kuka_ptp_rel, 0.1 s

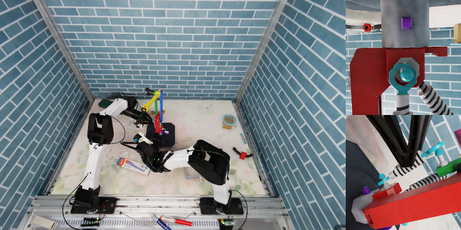R joints 64 108 57 18 60 -30, 322 24 132, 96 0 -28, 24 -50 83, 23. L joints -12 145 127 -82 70 -78, 424 53 124, -25 -91 -34, 96 -28 2, 12. Camera -151 -63 861, 65 -1 -76, 0 -100 1

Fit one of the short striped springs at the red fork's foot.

R: GRIP(23.4)
L: PTP_REL {A1 -0.05, A2 -1.04, A3 -1.45, A4 1.77, A5 -0.17, A6 -1.32}
L: GRIP(0.0)
